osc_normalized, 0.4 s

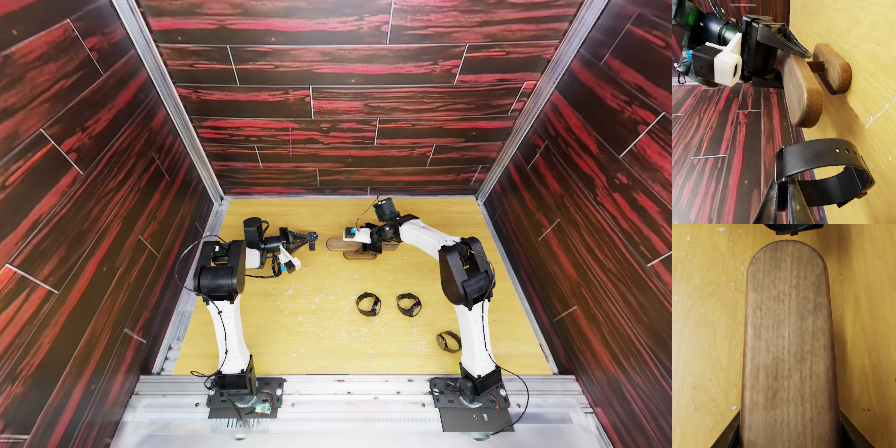R 451 -19 65, 20 61 -77, 97 0 24, 49. L 447 162 107, 27 -96 -11, -2 11 -99, 9. Camera -107 56 889, 62 0 -78, 0 -100 0

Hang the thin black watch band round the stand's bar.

[0.000, 0.000, 0.000, 0.000, 0.000, 0.000, 0.29, -0.004, -0.217, 0.002, 0.000, 0.000, 0.000, 1.00]
